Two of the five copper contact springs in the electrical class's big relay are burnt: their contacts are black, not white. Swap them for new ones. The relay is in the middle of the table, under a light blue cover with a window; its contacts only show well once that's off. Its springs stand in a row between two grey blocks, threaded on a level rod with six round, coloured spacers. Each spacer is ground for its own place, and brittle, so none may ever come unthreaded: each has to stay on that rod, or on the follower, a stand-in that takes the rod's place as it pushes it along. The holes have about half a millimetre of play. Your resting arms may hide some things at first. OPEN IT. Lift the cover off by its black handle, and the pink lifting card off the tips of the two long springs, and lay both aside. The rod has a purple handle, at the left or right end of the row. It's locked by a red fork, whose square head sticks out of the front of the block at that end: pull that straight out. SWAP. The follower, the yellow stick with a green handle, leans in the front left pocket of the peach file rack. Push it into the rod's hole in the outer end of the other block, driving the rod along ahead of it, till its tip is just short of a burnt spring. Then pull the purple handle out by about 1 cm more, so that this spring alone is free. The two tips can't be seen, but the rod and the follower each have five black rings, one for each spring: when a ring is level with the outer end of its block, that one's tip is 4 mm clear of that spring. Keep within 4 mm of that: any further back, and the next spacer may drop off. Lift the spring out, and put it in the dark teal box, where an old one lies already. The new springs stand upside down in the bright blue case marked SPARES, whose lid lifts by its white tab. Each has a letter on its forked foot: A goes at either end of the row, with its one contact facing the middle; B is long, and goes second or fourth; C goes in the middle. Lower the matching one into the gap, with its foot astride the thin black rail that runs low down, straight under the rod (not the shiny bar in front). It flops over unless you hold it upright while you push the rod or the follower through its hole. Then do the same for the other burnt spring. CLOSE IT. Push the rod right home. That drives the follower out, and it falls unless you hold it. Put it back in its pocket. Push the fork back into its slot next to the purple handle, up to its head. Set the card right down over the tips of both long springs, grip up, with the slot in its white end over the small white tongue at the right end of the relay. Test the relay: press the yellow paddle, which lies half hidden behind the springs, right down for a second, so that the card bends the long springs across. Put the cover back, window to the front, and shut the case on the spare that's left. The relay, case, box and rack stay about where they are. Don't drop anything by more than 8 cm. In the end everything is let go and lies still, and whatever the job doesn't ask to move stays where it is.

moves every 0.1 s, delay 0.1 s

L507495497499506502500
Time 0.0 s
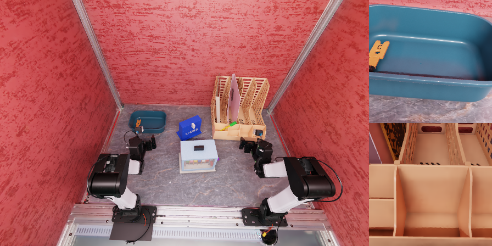C551 R596693377508533594600498492089 L441694379500534594600491503089

L514490495497512504500
L522482490496518506495
L527476487496522507495
L529475485495525507494
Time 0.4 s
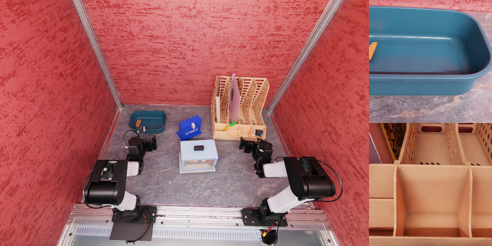C551 R596693377508533594600498492089 L445691377509535593600494493086

L531478484493526507500
L533482481491527508495
L535484479490528508500
L536484477490529508495
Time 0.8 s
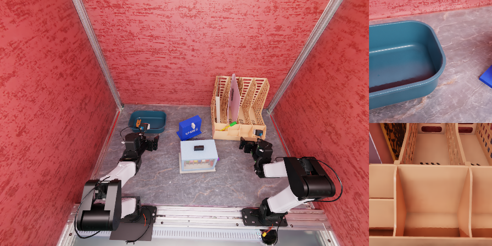C551 R596693377508533594600498492089 L453681373528539588595500470080

L537484475491529508500
L536483474491529508495
L536482473491529508500
L534483474491529507500
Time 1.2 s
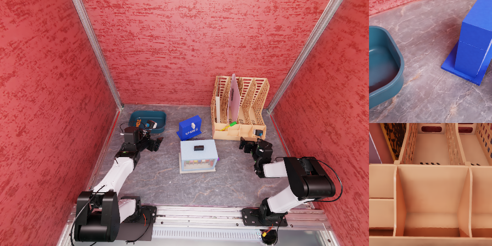C551 R596693377508533594600498492089 L462675368545547575585504447074

L534485474490528507500
L533486473489528507494
L532487472489528507494
L531484471490528507494
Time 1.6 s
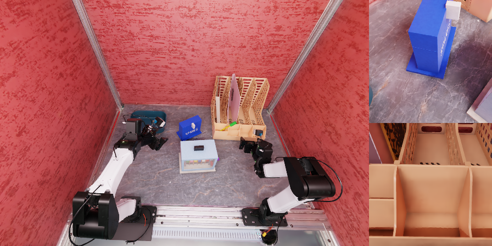C551 R596693377508533594600498492089 L471668363559556559568506427069

L531483469490528507500
L531482469490528506495
L529482468490528506500
L528482468490527506495
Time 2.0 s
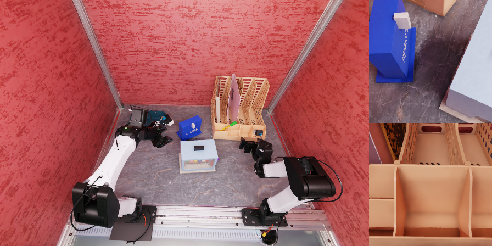C551 R596693377508533594600498492089 L480660358567564539546505412063

L528481467490527506500
L528480469490526506495
L527479471490525506500
L520489475492519504500
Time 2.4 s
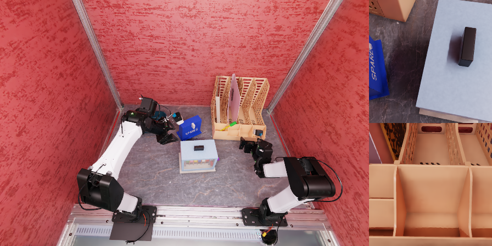C551 R596693377508533594600498492089 L489653354569570519523504403057

L513498478493512502500
L508506480493507502500
L508505485495505501500
L509506489496505501500
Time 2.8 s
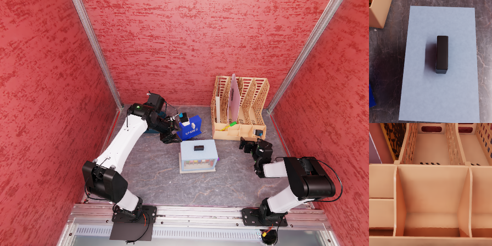C551 R596693377508533594600498492089 L494651350568573508511501401056

L507506492496504501500
L504506493496502501500
L502505495496502501500
L501504495497501500500
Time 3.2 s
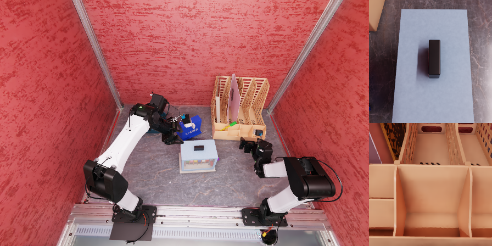C551 R596693377508533594600498492089 L496652348568573506508501400056

L501504495497501500500
L501504495497501500500
L501503495497501500500
L501502495
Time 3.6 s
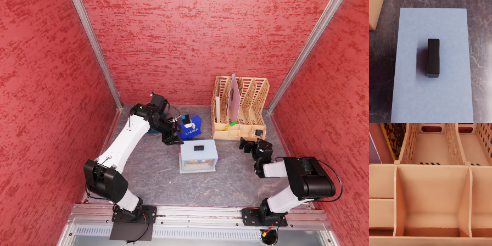C551 R596693377508533594600498492089 L496652348568574506508500400056

L501502496
L501501497
L501501498
hold
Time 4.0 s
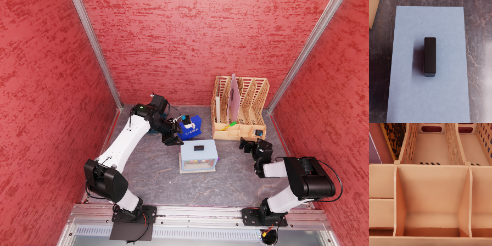C551 R596693377508533594600498492089 L496653347567574504508498400056

hold
hold
hold
hold
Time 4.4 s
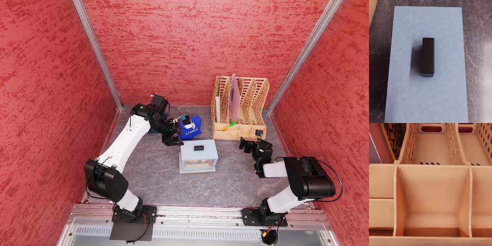C551 R596693377508533594600498492089 L496653347567574503508498400056

L508511502500499501500
L516524504
L525532506
L528531512503497501500
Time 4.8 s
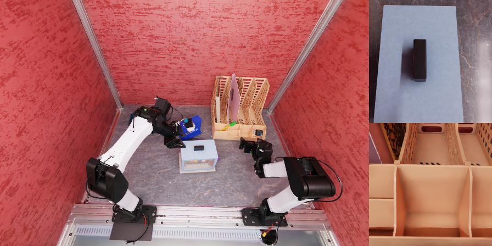C551 R596693377508533594600498492089 L499658345567574499505495400056

L520518516505495501500
L521517518506495500500
L520517518506495500500
L519517515505496500500
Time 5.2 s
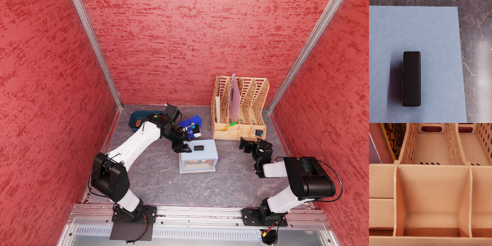C551 R596693377508533594600498492089 L507666345567575499504495400056

L517516515504496500492
L514512515504495500492
L513510514504495500500
L511509513504496500500
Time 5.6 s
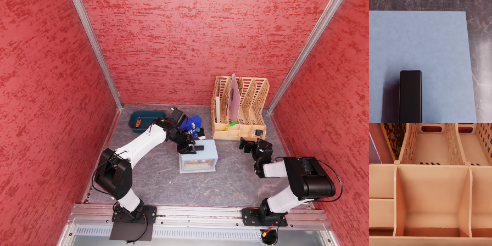C551 R596693377508533594600498492089 L512672346567575499504495400048

L509507512504496500492
L508505511504497500492
L508504510504497500500
L508504510503497500500
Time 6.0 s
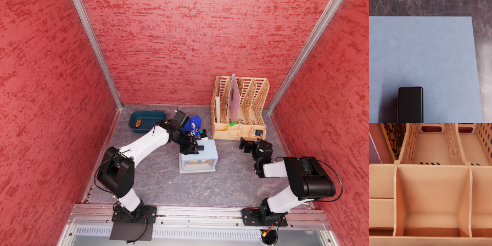C551 R596693377508533594600498492089 L515675346567574499504496400041

L508504510503497500500
L506504510503497500500
L504502509503497500500
L502501509503497501500
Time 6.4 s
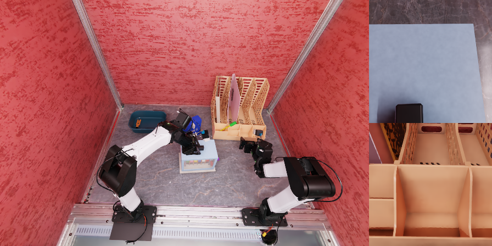C551 R596693377508533594600498492089 L518676346568574499503496400041

L501500509503497501500
L500500509503497501500
L500499509503496501500
L500499509503497500500
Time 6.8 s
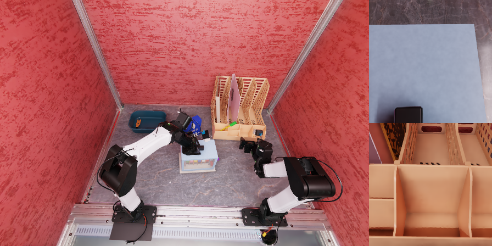C551 R596693377508533594600498492089 L518677346567574499504496400041

L500498508503497500500
L500499505
L500499503
hold
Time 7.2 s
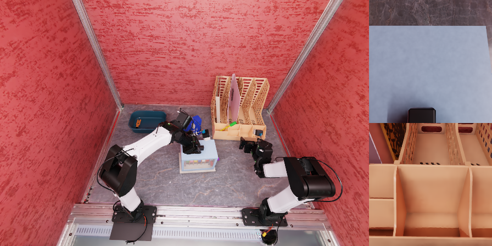C551 R596693377508533594600498492089 L518677348567574503506498400041

hold
hold
hold
L499500499499500500468
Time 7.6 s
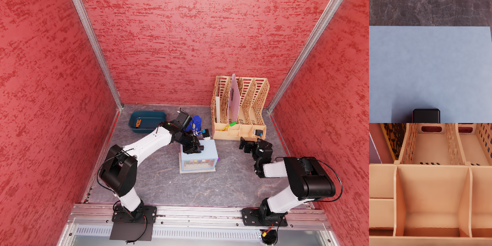C551 R596693377508533594600498492089 L518677349567574504507499400041

L500500499500500500468
L500499499500500500484
L500499498499501500494
L500499498499501500494
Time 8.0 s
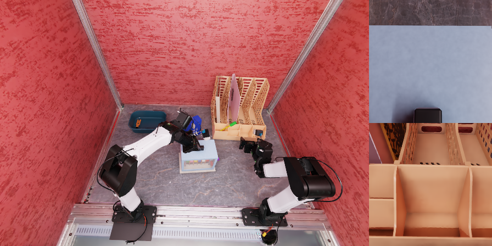C551 R596693377508533594600498492089 L518677349567574504507499400016

L500499499499501500493
hold
hold
hold
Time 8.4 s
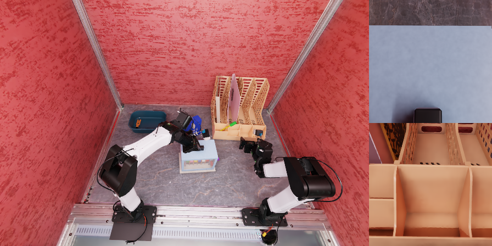C551 R596693377508533594600498492089 L518677349567574504507499400016

hold
L502485498500501497490
L505470498502502494490
L504461497502502495490
L504456496501502495490
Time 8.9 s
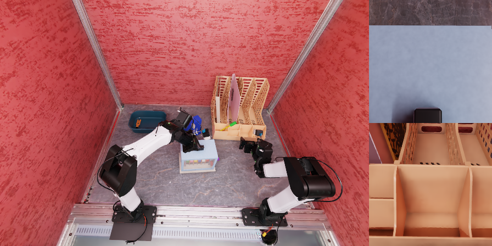C551 R596693377508533594600498492089 L518675349567575503506499400016

L503454496501502495490
L503456496501502495490
L503458496501502495490
L504459497501501496490
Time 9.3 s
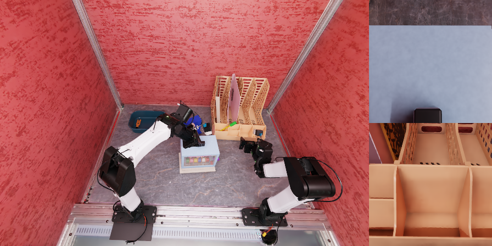C551 R596693377508533594600498492089 L518663349567574503506499400016

L506456498500501496490
L507455499500501496490
L507447498500501496490
L505441497501501497490
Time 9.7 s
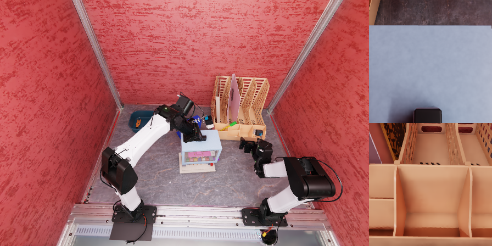C551 R596693377508533594600498492089 L519653349567574503506498400016

L490444508502496496490
L475452519502490496490
L464473523501487497490
L459486528501484498490
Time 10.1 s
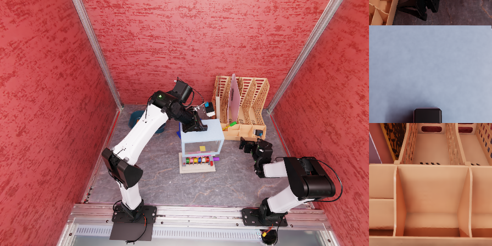C551 R596693377508533594600498492089 L516636352569572508510501401016

L462493526503485498490
L474491518504489497490
L472488516507489497490
L468484517509488496490
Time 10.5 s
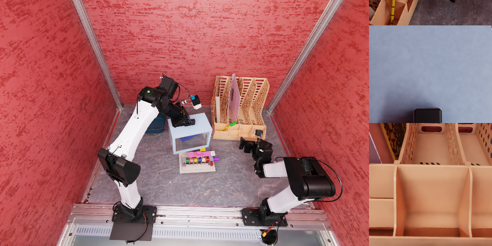C551 R596693377508533594600498492089 L504638360566574514525496403016

L460483520510485497490
L469482519510488497490
L469484518511488497490
L467488517510487497490
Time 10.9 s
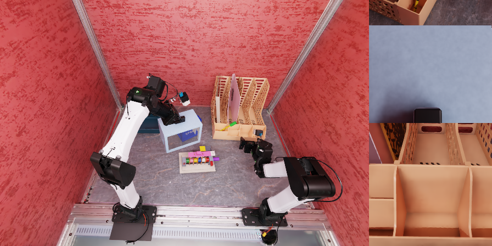C551 R596693377508533594600498492089 L493638364563574522538496407016

L460491517510485498490
L468486516511488498490
L468487515512488498490
L466489513511487498490
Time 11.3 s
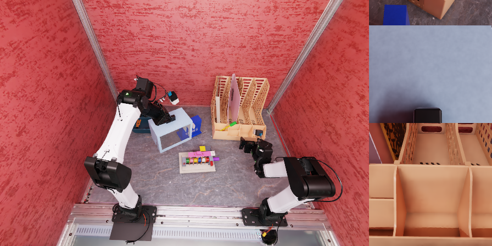C551 R596693377508533594600498492089 L481641367559575530550496413016

L460493512511485499490
L467489512511488499490
L468489511512488500490
L466491510512487500490
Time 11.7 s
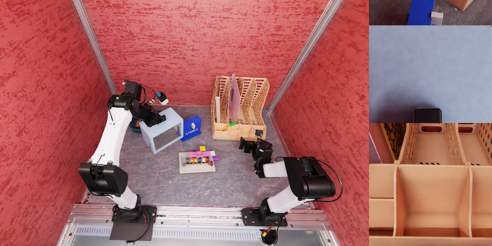C551 R596693377508533594600498492089 L470644369555575538560496420016

L458496508511485500490
L465492508511487500490
L466493508511488501490
L466495506511487501490
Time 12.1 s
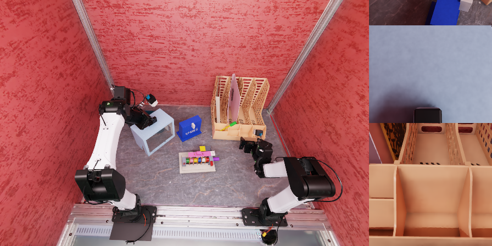C551 R596693377508533594600498492089 L459647369549575545571496429016

L460500504511485502490
L467496504511487502490
L467495504511488503490
L465497503512487503490
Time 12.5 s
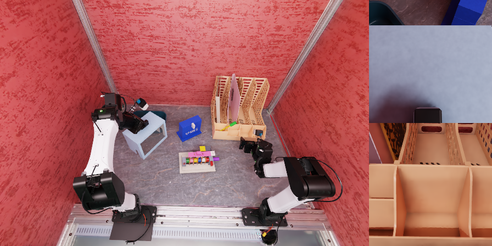C551 R596693377508533594600498492089 L448652367543575550579495439016

L459502500511485503490
L467499501511488503490
L469499501511488504490
L467501501511488504490
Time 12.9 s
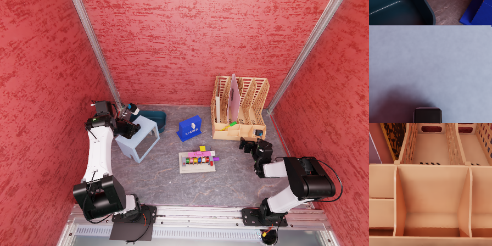C551 R596693377508533594600498492089 L438658364535575556587496451016

L461506496511485504490
L468501500510488504490
L476507503511491505490
L481510506511493506490
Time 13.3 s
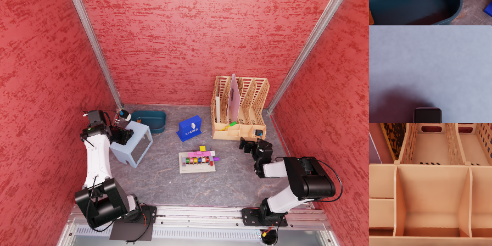C551 R596693377508533594600498492089 L429664360529575560592495462016

L483512506511494506490
L484509507509495505490
L486503510510496505490
L489501510509497505490
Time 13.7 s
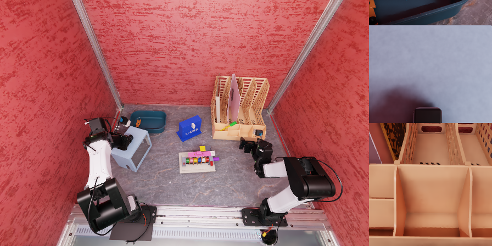C551 R596693377508533594600498492089 L427674359526575560594495465016

L491501509508498505490
L491496509508498505490
L491495509508498505490
L491496508507498505490
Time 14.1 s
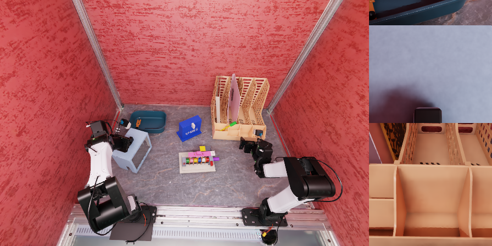C551 R596693377508533594600498492089 L427677358526575560594495466016

L492498507506498504490
L492499506505498504490
L492498506505498504490
L493500506504498503490
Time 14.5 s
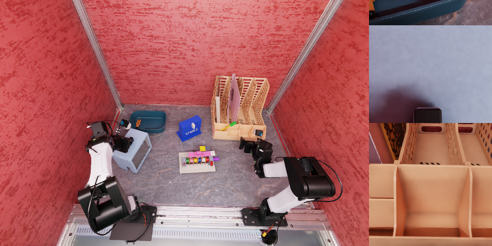C551 R596693377508533594600498492089 L427678358526575560594495466016

L493502506503498503490
L493501506503498503490
L493501506503498503490
L493501506503498503490
L493501506503498503490
L493501506503498503490
L494501505503498503490
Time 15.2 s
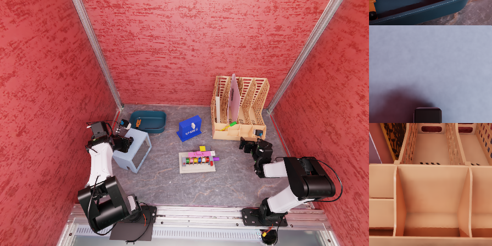C551 R596693377508533594600498492089 L427678359525575561594496466016

L495500504502498502490
L497500502
L498499501
hold
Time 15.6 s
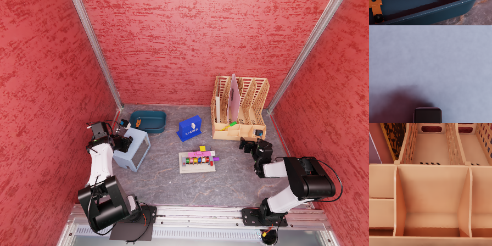C551 R596693377508533594600498492089 L426678360524574563594498467016

hold
hold
R492504489496501500495 L500499500500500500530
R484508477493502501495 L500499500500501500530
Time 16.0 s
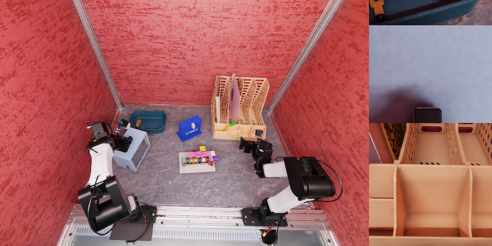C551 R596694376508533594600498492087 L425678360523574563595498468023

R476507468491502501489 L500499500500501500522
R473505466491501501491
R476506468491502500495
R477508467490503499491 L502489494500502500500
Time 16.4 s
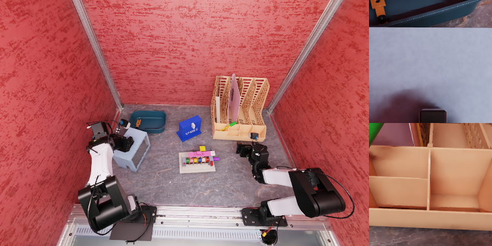C551 R586693369504538593600499496076 L425678360523574563595499468045

R477509466489503499491 L503479489500503499500
R478508467489504499500 L503470485501504499500
R479507468490505499491 L512468484501507500500
R479506469490505498492 L521472482500510501500
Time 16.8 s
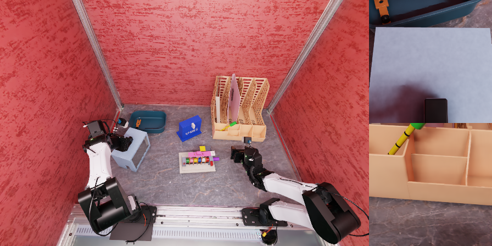C551 R575693359500544590600499500066 L424673358522574563595499468045

R478501471491505498500 L528478481497512502500
R479497473492505499491 L535487483496514503500
R479499472492506498491 L540494486495516504500
R481503470492506497495 L541500487494516505500
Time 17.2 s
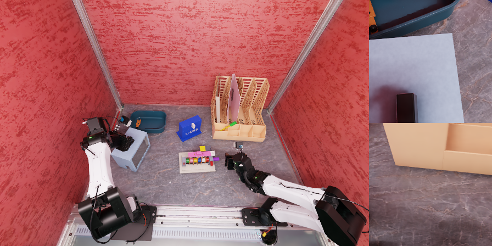C551 R563694350497552585600499504054 L431667355527575560591501458045

R480503469492505497491 L539501489494515506500
R481503470492505497491 L537500490495514506500
R480501471493505498495 L536499491495513506500
R490499481495506498500 L524498493497508504500
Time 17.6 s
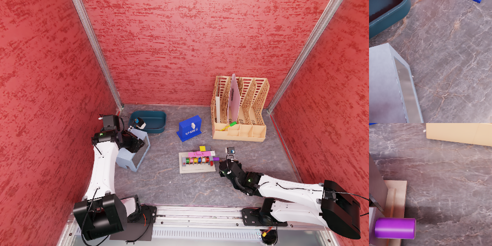C551 R552695340495560580600499507043 L445668352534580550581502441045

R489499481496505498491 L524498494497508504500
R485497480496504498491 L526500494496509504500
R475496475496501499500 L533500494495512504500
R482495482497502499500 L526501495495509503500
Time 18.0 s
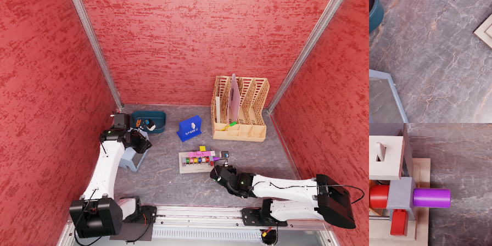C551 R543695333494565576600499508034 L454668351536582544573504431045

R493502495498504498500 L527502494494510504500
R501510504499505497500 L532502493494512505500
R501512507499504497500 L536501493495514505500
R499506506 L538501492495514505500
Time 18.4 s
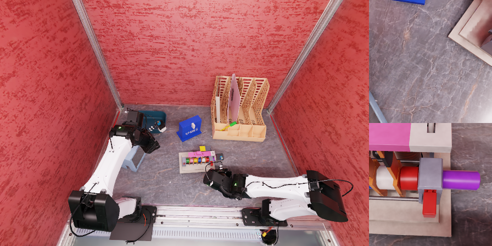C551 R539697330495568573600499508034 L465668350539585535561504421045

R498501505 L537502492495514506500
R498498502 L536501492495513506500
R499499502 L536502492495514506500
L536502492494514506500
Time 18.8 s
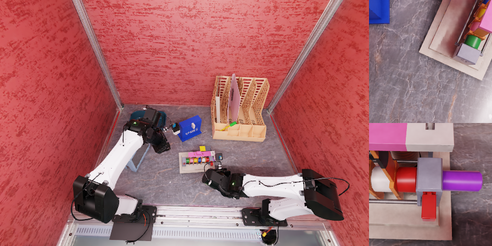C551 R539698331496568573600499507034 L479668348540588525546504411045

L534502492495514506500
L535502492495515507496
R500497501 L536502490495516507500
R500497501 L534502491495515507500
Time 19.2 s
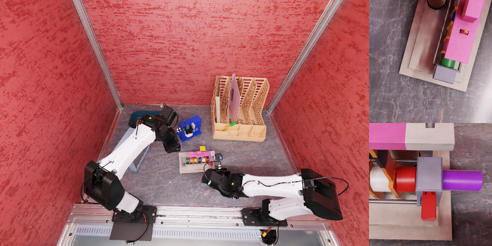C551 R539699331496568573600499507034 L492669346539591515531502405043

R501498501 L533503492496515506500
R502500500 L529503493496514506500
R502500500 L527502494497513505500
L522502494497511505500
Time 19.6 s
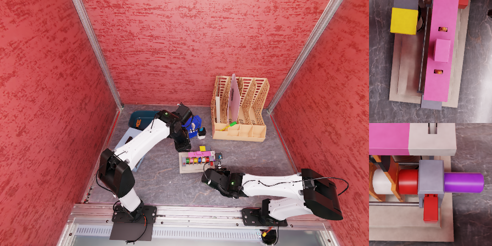C551 R538698331496568573600499506034 L504669346537593507516501401042

L514502493498508504500
L508507494498505504500
L504510495498503504500
L503513496498503504500
